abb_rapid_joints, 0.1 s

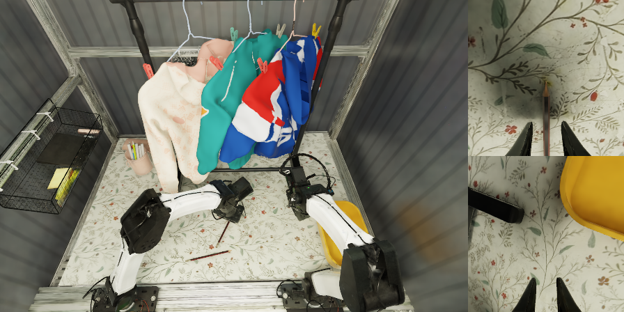R joints 10 75 49 -45 17 80, 277 -302 98, 35 -23 -91, -90 -34 -27, 21. L joints -53 122 90 -48 -5 -27, 280 -40 24, 18 -8 -98, -43 -90 -1, 28. Camera -125 -58 889, 64 0 -77, -2 -100 -1
T_ROB_R: MoveAbsJ [9.9,74.9,48.6,-45.0,17.4,80.1], vmax, fine, tool0;
T_ROB_R: g_MoveTo 21.4;
T_ROB_L: MoveAbsJ [-53.4,122.0,90.2,-47.9,-5.4,-27.0], vmax, fine, tool0;
T_ROB_L: g_MoveTo 27.6;

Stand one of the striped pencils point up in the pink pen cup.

T_ROB_R: g_MoveTo 21.9;
T_ROB_L: MoveAbsJ [-53.4,122.8,88.4,-46.0,-5.6,-27.2], vmax, fine, tool0;
T_ROB_L: g_MoveTo 28.3;
